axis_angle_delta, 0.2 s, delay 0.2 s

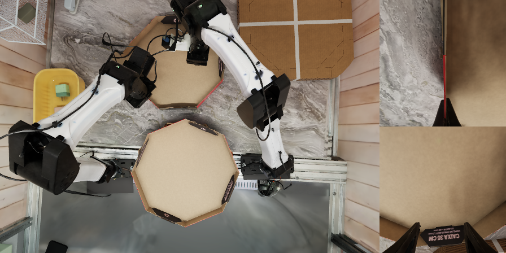R 403 -46 81, 2 0 -100, 99 -14 2, 60. L 274 154 30, 0 -1 -100, 71 -71 0, 1. Camera 139 -13 739, 2 0 -100, -3 -100 0

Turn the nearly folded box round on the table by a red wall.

right position: 0.0 0.0 0.0; rotation: 0.99 0.14 0.02 0.1; gripper: 6.0
left position: -0.4 0.2 0.1; rotation: 0.93 0.33 -0.14 0.9; gripper: 0.0
